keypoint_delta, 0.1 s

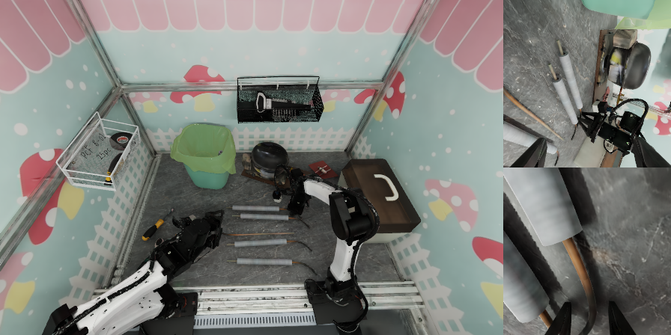R 212 893 466, -7 100 2, 40 1 92, 30. L -107 743 341, 38 51 77, 14 -86 50, 74. Camera 908, 1 77 63, 100 -2 0

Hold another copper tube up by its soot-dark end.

R500499500502500507498499498 L500500500501496502499503498
